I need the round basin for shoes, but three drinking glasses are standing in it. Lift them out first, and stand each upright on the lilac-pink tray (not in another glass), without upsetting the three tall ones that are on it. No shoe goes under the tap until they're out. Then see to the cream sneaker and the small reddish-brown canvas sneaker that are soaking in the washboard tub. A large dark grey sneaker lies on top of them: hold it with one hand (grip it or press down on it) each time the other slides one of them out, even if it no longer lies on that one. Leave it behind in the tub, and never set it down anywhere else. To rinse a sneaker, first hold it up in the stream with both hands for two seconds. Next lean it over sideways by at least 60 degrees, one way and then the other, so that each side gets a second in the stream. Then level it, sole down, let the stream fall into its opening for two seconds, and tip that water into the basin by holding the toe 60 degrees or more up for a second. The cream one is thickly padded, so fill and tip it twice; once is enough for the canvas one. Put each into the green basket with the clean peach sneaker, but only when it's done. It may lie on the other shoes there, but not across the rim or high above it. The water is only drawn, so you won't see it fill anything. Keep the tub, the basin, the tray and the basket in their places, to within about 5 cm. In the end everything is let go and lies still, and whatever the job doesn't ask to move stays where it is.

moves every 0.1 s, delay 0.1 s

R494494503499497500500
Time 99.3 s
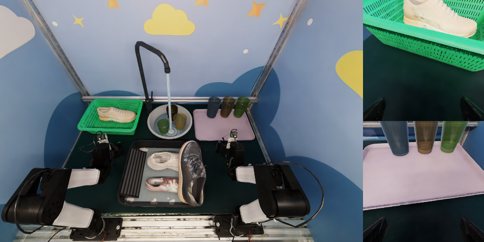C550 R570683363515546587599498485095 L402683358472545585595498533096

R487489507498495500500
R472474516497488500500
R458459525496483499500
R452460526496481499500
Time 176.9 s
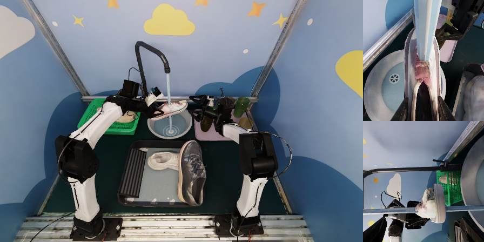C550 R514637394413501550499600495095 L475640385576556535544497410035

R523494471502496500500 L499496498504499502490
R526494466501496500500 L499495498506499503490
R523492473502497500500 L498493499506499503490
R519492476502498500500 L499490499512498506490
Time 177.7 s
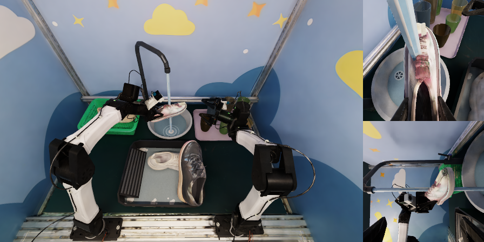C550 R525631382413500549498600498095 L474641382570558542545510411035

R502509494 L498492504527493514490
R502509494 L499490505528492515490
R502509495 L499486509530491515490
R502507496 L499484511531490515490
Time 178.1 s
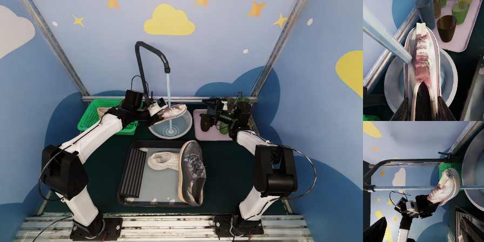C550 R525631381412500548498600497095 L475643379561558554544532416035

R502502498 L498484512532489515490
L497483513532489515490
L496481513532488515490
L496479514532488515490
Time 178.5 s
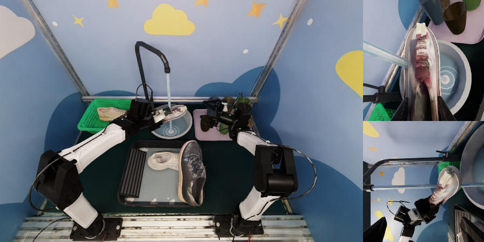C550 R525633381412500547498600496095 L477646377549552570538559429035

L495476513533488515490
L495475513533487515490
L494473512533487515490
L494472512533487514490
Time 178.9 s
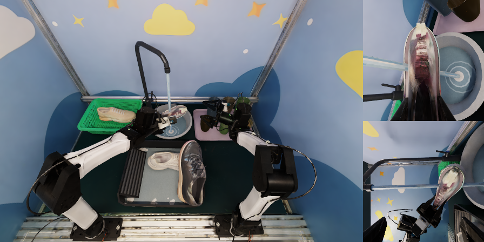C550 R525633380412501547498600495095 L478648377539543582527580446035

L493471512529487511490
L492471511525488508490
L491472511518489504490
L491477511513490501490
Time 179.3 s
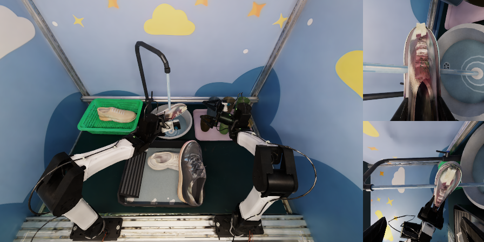C550 R525633380412500547498600496095 L479646378532531590517591463035

L492482509509492499490
L493485508508493498490
L494486507507493498490
L494487507506493498490
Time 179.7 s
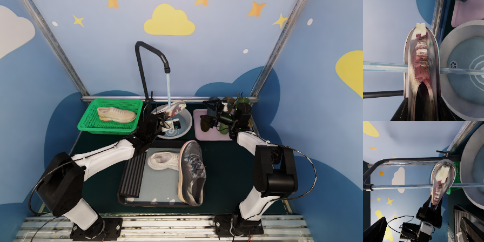C550 R525633380412500547498600496095 L478644378530528591517593466035

L495490506505494498490
L497493504504495499490
L499496503502497499490
hold
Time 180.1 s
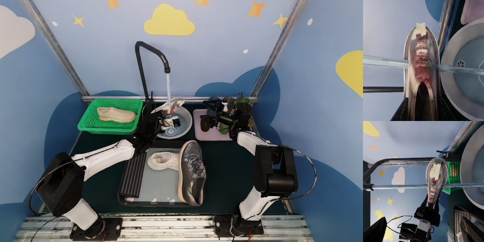C550 R525633380412500547498600496095 L476641380525522594520594473035

L501502501
L501503501
L502503501
L502503501
L502502501
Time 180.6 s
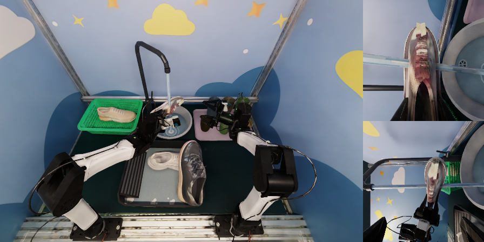C550 R525633380412500547498600496095 L476641380525522594520594473035

hold
hold
hold
hold
hold
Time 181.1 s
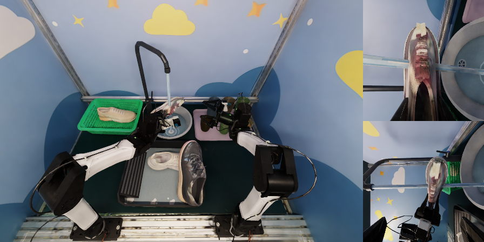C550 R525632380412500547498600496095 L476641380525522594520594473035

hold
hold
L500502499
L500502499
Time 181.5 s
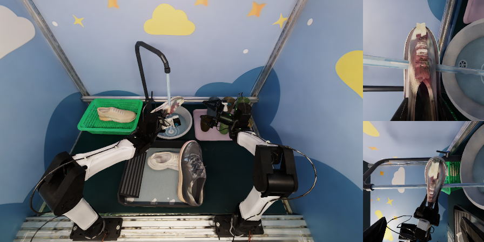C550 R525632380412500547498600496095 L477641380525522594520594473035

hold
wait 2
L500500500498500498490
L500500500495500495490
L499499500490499490490
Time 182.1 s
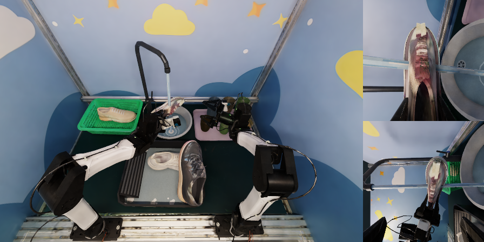C550 R525632380412500547498600496095 L477641380525523594521593471035

L499497501485498486490
L498496501482498483490
L497498500479498481490
L494503500478497481490
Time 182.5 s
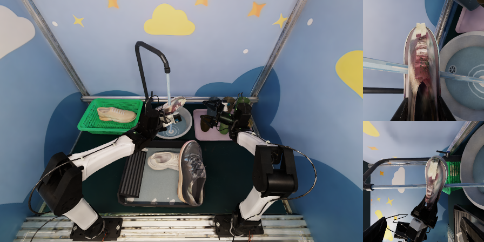C550 R525632380412500547498600496095 L479638380530532590535584458035

L493507499476497481490
L494509498476497481490
L495510498475498481490
L496512498475498481490
